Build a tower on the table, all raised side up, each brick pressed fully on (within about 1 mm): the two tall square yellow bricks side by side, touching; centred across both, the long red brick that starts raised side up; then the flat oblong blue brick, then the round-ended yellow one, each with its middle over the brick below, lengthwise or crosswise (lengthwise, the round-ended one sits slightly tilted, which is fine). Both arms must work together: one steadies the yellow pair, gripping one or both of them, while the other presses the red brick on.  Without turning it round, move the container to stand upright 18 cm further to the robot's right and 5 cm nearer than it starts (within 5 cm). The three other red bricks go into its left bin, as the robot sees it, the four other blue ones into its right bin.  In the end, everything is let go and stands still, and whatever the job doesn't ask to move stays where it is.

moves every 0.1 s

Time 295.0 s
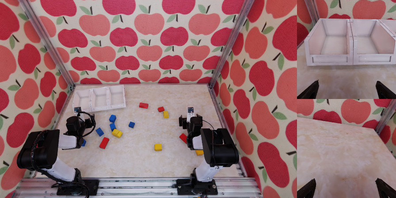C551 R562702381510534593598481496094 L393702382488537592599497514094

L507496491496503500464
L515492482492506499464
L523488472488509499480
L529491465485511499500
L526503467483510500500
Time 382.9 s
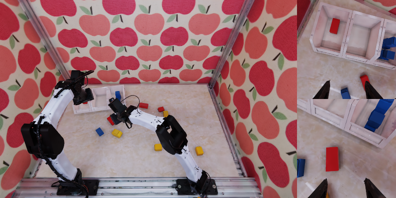C551 R448696376460577550578500563058 L402673390484588544592496540057

R546473497500506501500 L527523484497489500500
R535474500501505502500 L522511489500492500500
R536473501502505502500 L518512491502490500500
R539478499501504501500 L516515491502489501500
R547480497500505500500 L522521489502488502500
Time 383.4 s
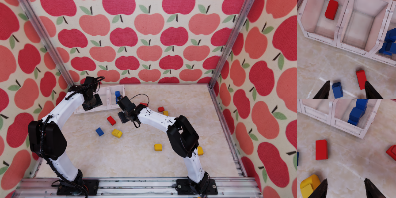C551 R462690376463577552582500558058 L412682386480590539588499547057

R537481499501504501500 L518513492502491501500
R537481499501503501500 L517516493503490501500
R540484496500503501500 L515521493503489502500
R547486495499503500500 L519530490501488503500
R536486496 L516523493501491502500
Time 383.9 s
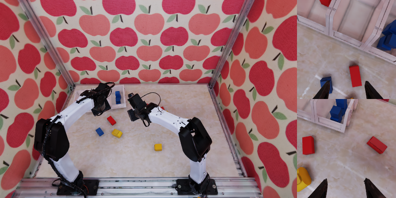C551 R477685377467576556586500551058 L423689382476589539584499554057

R536488496500502501500 L515525494501491502500
R536494493500501501500 L512525494502490502500
R539498492499501500500 L512528493502490503500
R534494496 L513527492501492503500
R526494498502500502500 L509523494501493503500
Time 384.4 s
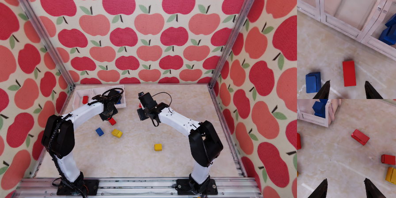C551 R490685377471577557589500546058 L430698380472588538580500560057

R519498495501499502500 L504519495502493503500
R515501495 L501516496502494503500
R513500496501499502500 L500515495501495503500
R512498497502499503500 L500514495500496503500
R511497497502499503500 L499513495500496503500
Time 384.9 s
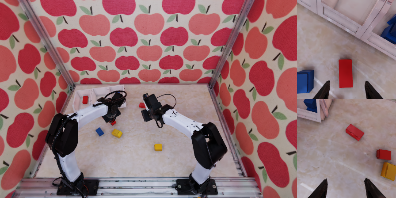C551 R495688376472578556590500544058 L432702380469587539577498564057

R510495498502499503500 L499514494499497504500
R509496498502499502500 L499514493499497504500
R508496497502499502500 L498513493499497504500
R506495496502498502500 L496510494499498503500
R505494497502498502500 L495507494499498503500
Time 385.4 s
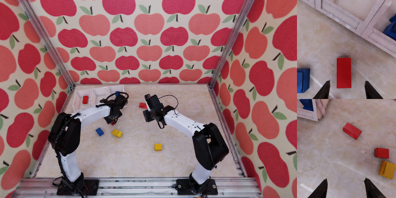C551 R498689377472577557590500544058 L434704380468586539575498566057

R504492497502498502500 L494506495499499503500
R503493497502498502500 L494506494498499503500
R503493496501498502500 L494506494498499503500
R503493496501498502500 L495505495498499503500
R503494497 L496503496
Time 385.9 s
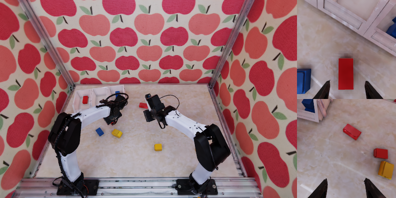C551 R498687376471576558590501544058 L433705379466586538574499567057

R501497498 L498502497
L499502498
R500502499 L500501498
L500501498
hold
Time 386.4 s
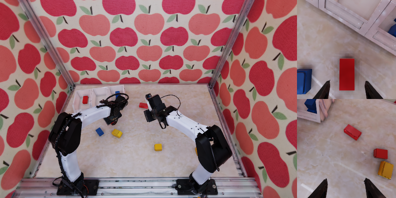C551 R498686376470576557589501545058 L433706379466586538574500567057

hold
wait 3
L499508502
L498515503
L497519504
L499515506
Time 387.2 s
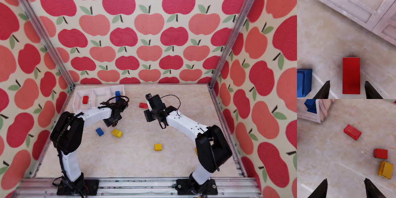C551 R498686376470576557589501545058 L432711377464586535574504567057

L500510509502501498500
L500507510503501498500
L499508510502501498500
L498509509
L498508509
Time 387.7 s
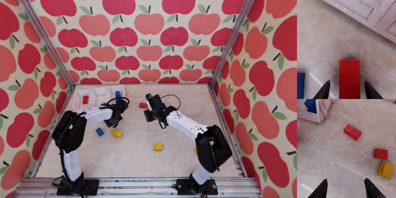C551 R498686376470576557589501545058 L432714379464586536574503567057

L498508508
L499506507
L499503506
L499501505
L499500505
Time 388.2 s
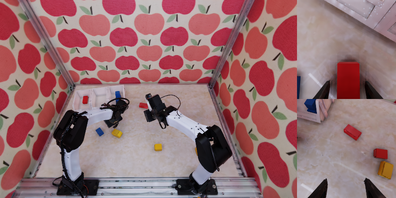C551 R498686376470576557589501545058 L432716379465586537575502567057

L499500504
L498500504
L499500503
L500500502500500499460
L502500501500500499460
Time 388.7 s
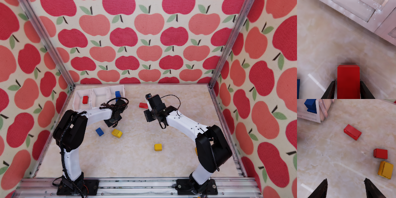C551 R498686376470576557589501545058 L431716380465586537575502567036

L502500500500500499475
L502500500500500499485
L502500500500500499485
L501500500500500499485
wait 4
L501490500
L500481500
L491464507502504498490
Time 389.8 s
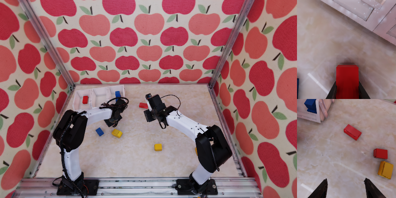C551 R498686376470576557589501545058 L431716380466587536575501566031

L481447514505508498490
L465436525508512498490
L457432534511515498490
L459445535509516500490
L465459533508517502490
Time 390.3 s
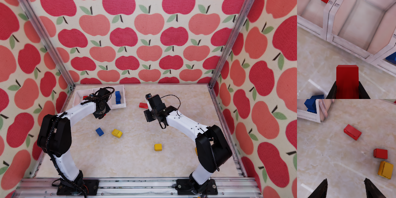C551 R498686376470576557589501545058 L415700389474586543581495559031

L472467531507517503490
L482471525506514502490
L480470528507513502490
L476471531507513503490
L469475533506513503490
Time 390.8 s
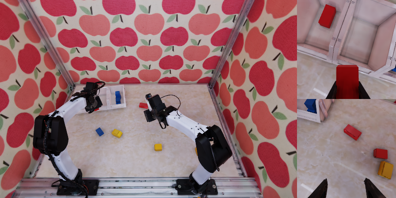C551 R498686376470576557589501545058 L405693397480585548589495546031

L475482528505510503490
L476488528503511504490
L476491529502512504490
L470489534502513504490
L473490526501510503490
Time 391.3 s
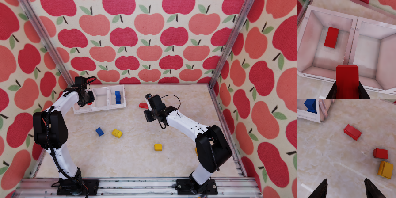C551 R498686376470576557589501545058 L392691407484584551593496536031

L474494524500511504490
L476498524499512504490
L471500529498513504490
L475500523498510503490
L477506522498510503490
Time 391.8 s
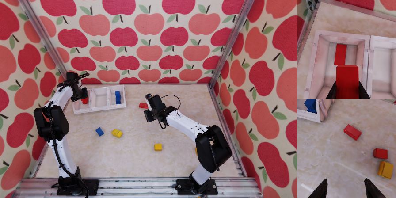C551 R498686376470576557589501545058 L381693416487585550597499526031

L481512521498511502490
L484513523499511502490
L488518520499508502490
L493517515500505502490
L498513514502503502490
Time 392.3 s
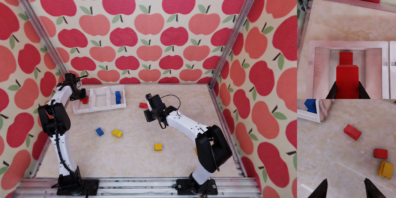C551 R498686376470576557589501545058 L376702422491588547598501517031

L499508515503502501490
L498504517505501502490
L498503517505501502490
L498501517505501502490
L498500516505501502490
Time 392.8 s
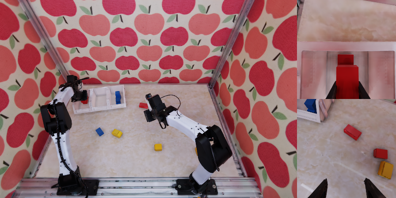C551 R498686376470576557589501545058 L375708423492588546599501516031

L498499516505501502490
L499499516505500502490
L499497515505500502490
L499495514505500502490
L499495512505500501490
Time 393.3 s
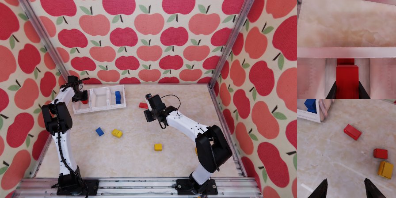C551 R498686376470576557589501545058 L375709425492588547599501516031

L499494511504500501490
L500495511504500501490
L499495510504500502514
L500495508504500501510
L500495506503500501508
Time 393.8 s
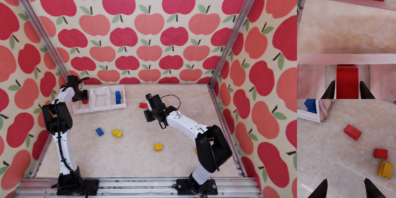C551 R498686376470576557589501545058 L375709427491587549599501516041

L500497504
L500498502
hold
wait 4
R509495495500502500500 L501492495
R519490489500503500500 L501485492
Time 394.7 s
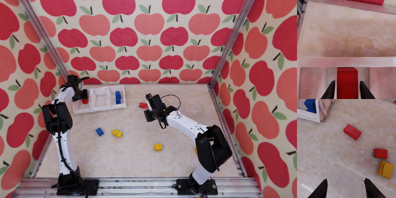C551 R499687376470576557589501545058 L375708428491586550599501516041

R532490482500505500500 L502479489
R539487477501506501500 L503473486
R535488479501505501500 L503469485
R534493479501504501500 L506462483501502500500
R535499478500504500500 L510458481501503500500
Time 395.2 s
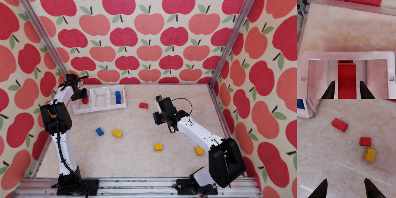C551 R514684369475576560593501537058 L375703426491586550599501516041

R531503479500504500500 L511463481500503500500
R525503482 L521466479500507500504
R520503485501501501500 L532469476500511500500
R520505486501501501500 L541470474500514499500
R512502490 L533473480501512499500
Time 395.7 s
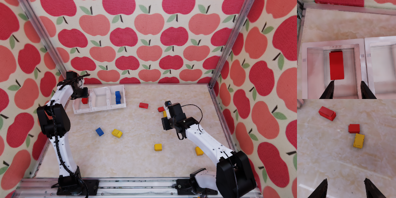C551 R525688363479577560595501532058 L383694420495586551600501507044

R504497495 L533474481502512499500
R498495499503498501500 L534478478502512499500
R498494499503499501500 L540480474502514499500
R498494499503499501500 L532479482503511499500
R498494500 L535476484505512499500
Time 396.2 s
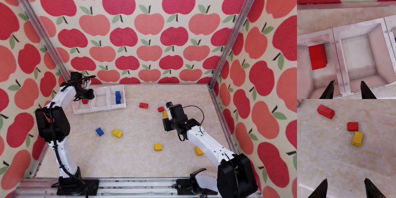C551 R526688362479577560595501532058 L396691414503586551600500493044

R499495500 L536478483506512498500
R499497501 L541481477505514498500
L531482482504511499500
L534481485505512499500
L536483483505513498500
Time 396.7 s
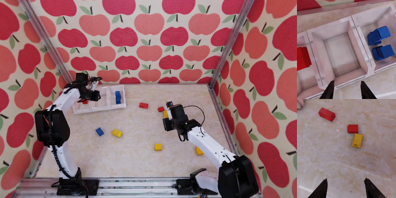C551 R526687362478576562595501532058 L409688409511585552598499480044

L541487478504514498500
L532486482504511498500
L534485484505512498500
L536486484506512498500
L542488481505514498500
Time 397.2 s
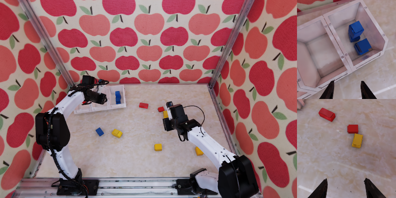C551 R526687362478576562595501532058 L423688404520584551594499466044

L533487485505511498500
L535487487505512497500
L536489488505512497500
L542491486505514497500
L534490487504511498500
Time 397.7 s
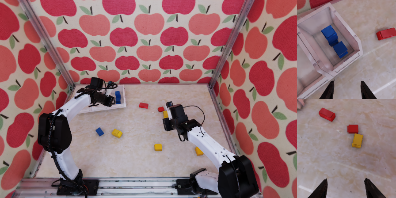C551 R526687362478576562595501532058 L438688401528582550588498452044

L536490489504512497500
L536491492504512497500
L542493493505513497500
L533494494504511498500
L536497497503511497500
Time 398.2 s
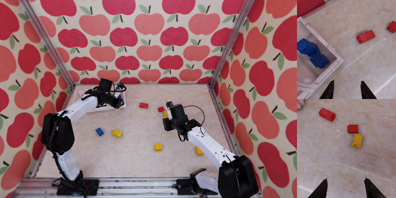C551 R526687362478576562595501532058 L452686398537580548580499440044

L537501501503512497500
L543503503503513497500
L534502501502511498500
L537501500502512498500
L538500503503512497500
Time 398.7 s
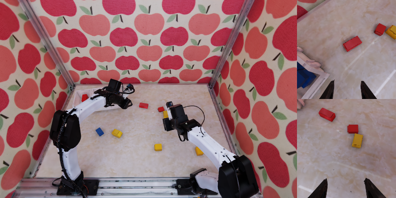C551 R526687362478576562595501532058 L466689399544578544572499431044

L543502504503513497500
L533503501502510498500
L535504500502511498500
L537504502502512497500
L544504505503514497500
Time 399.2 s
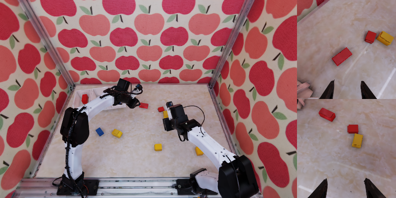C551 R526687362478576562595501532058 L480691402551576541563500422044

L534505502502511497500
L534508499501512498500
L535508499501512497500
L543509502502514497500
L532509497500511498500
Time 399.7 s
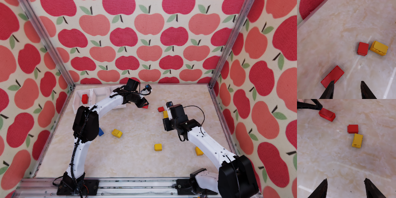C551 R526687362478576562595501532058 L495695405558573536552501415044

L533514494500512498500
L531515493499513499500
L532514496500513498500
L529515494499512499500
L522517490498511499500
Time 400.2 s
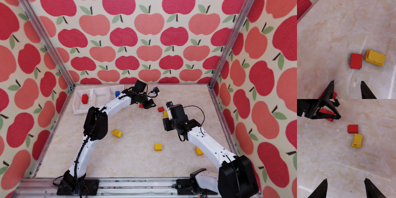C551 R526687362478576562595501532058 L507700406563571530541502409044

L517514490499509499500
L513512491499508499500
L512509493499507499500
L512507495500507498500
L511507494499506499500
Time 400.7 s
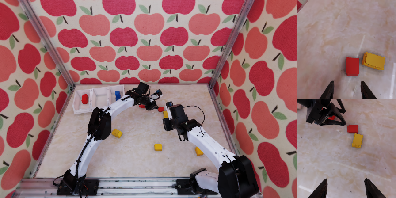C551 R526687362478576562595501532058 L511704405565571527535503406044

L510508493499506499500
L511508493499506499500
L509508492498506499500
L507506492498505499500
L504504492498504499500
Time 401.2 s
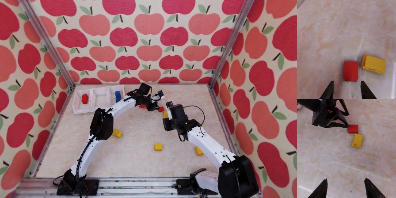C551 R526687362478576562595501532058 L514706405567570525532503405044

L503502492498503500500
L502502493498503500500
L502502493498503500500
L502502494498502500500
L501502495
L501501497
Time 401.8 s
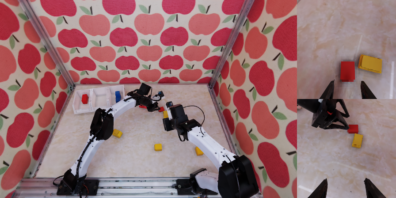C551 R526687362478576562595501532058 L514706404567570523530502405044

hold
hold
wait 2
L501506501
L502511501
L504516502
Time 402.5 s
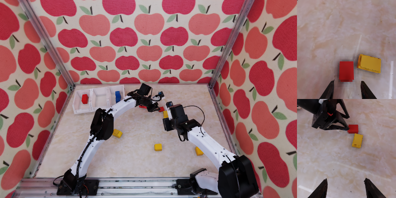C551 R526687362478576562595501532058 L515707403567571522530501405044

L506519502
L505516502
L505512503
L505508505
L506506506
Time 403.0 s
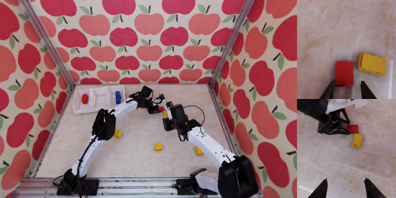C551 R526687362478576562595501532058 L516713403567572520529500404044

L506507506
L507506506
L507504507502499498500
L506502507503499498500
L505500507502499498500
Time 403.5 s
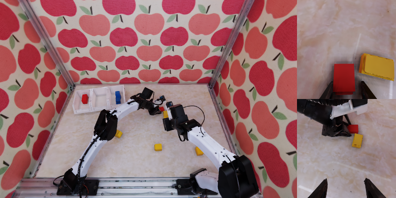C551 R526687362478576562595501532058 L517717403567572520528500404044

L504498506
L503498505
L502498503
L502498503
L502499503
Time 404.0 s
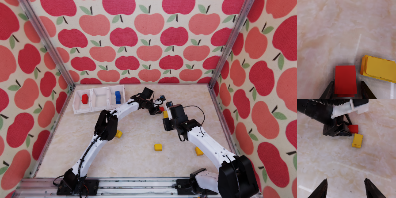C551 R526687362478576562595501532058 L518717404567571520528501404044

L501499503501499499471
L501498503501499499471
L501499502501499500483
L500500501501499500485
L500500501500499500485
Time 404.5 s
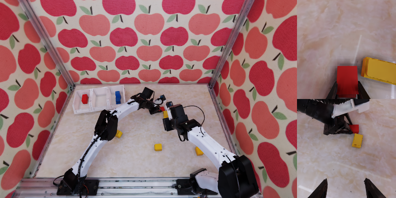C551 R526687362478576562595501532058 L518716405568570521529501404030

L499501501500499500485
L499501500
L499502499
L498502499
L498502499
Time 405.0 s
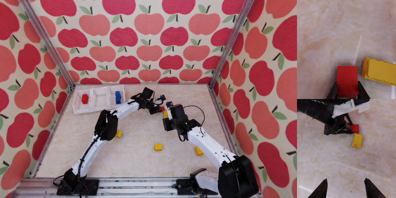C551 R526687362478576562595501532058 L518717405568570522530501405030

hold
hold
hold
L498490499
L498481498
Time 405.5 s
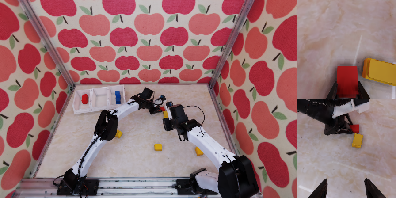C551 R526687362478576562595501532058 L518717405568570522530501405030

L484474499501496500490
L472467499502492499490
L465462501504489498490
L462457509506487496490
L461454517509485494490
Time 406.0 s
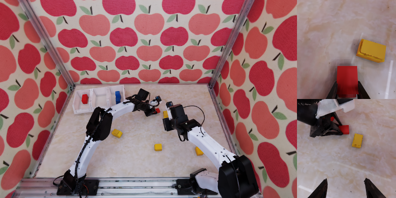C551 R526687362478576562595501532058 L508714400563573525538499407030

L458453518510485493490
L470456517510488493490
L472456517511489493490
L470457516511488493490
L461460512509486494490
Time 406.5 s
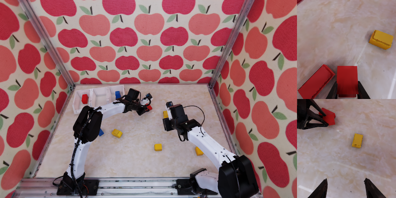C551 R526687362478576562595501532058 L493708400560571537551502414030

L468461514509488495490
L468458516509488495490
L466459514509488495490
L459463510508487495490
L466466511507489496490
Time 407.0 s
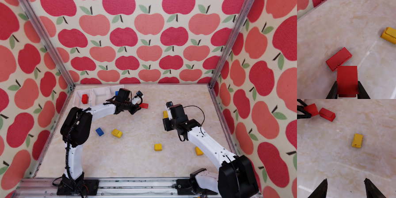C551 R526687362478576562595501532058 L479702401555569548564504423030

L465465512508488496490
L464465511507488496490
L457467508506486497490
L465467510506489497490
L464468510506488497490
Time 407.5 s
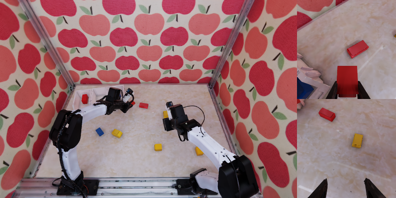C551 R526687362478576562595501532058 L465697403548567557574504433031

L462470508505488498490
L455472505504487498490
L463473506504489499490
L462474505503489499490
L461477503501488499490
